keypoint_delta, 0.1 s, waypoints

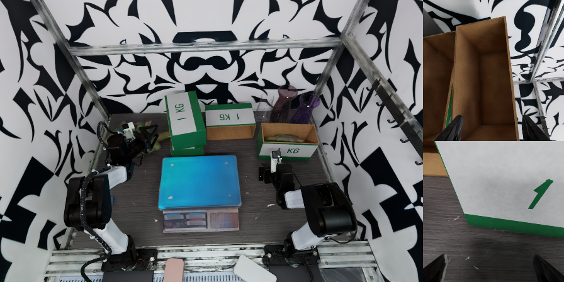R 263 907 489, -3 52 85, 100 -6 8, 91. L -250 759 579, 58 12 80, 22 -98 -1, 61. Camera 959, -1 82 57, 100 1 0

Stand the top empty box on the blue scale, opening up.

L501493528505475485537470484
